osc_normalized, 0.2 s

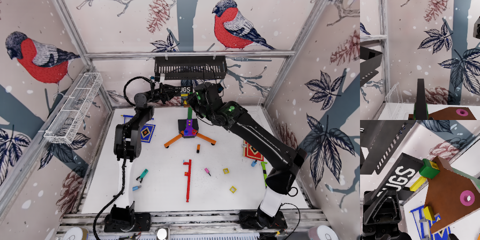R 410 1 380, 85 27 -46, -23 -59 -77, 45. L 509 66 360, 5 -97 24, -100 -5 1, 8. Camera -126 65 876, 65 -1 -76, -2 -100 -1

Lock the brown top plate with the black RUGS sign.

[0.000, 0.000, 0.000, 0.000, 0.000, 0.000, 0.00, 0.002, 0.000, 0.000, 0.000, 0.000, 0.000, 0.99]
